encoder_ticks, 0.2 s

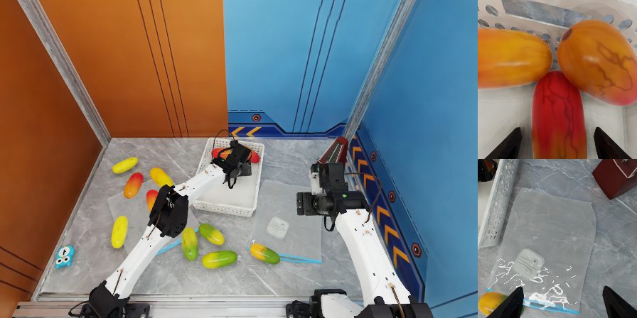R joints 1 66 59 -53 0 -1, 281 -296 189, 51 1 -86, 4 -100 1, 81. L joints -38 160 144 -35 -17 -33, 559 -63 26, 66 -13 -74, -3 -99 15, 76. Camera -136 -58 890, 65 -1 -76, 0 -100 1
2064,2801,2720,1440,2046,2041,81,1617,3871,3687,1646,1854,1674,76

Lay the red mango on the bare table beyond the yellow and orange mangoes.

2064,2801,2720,1440,2046,2041,82,1616,3874,3695,1642,1854,1674,76
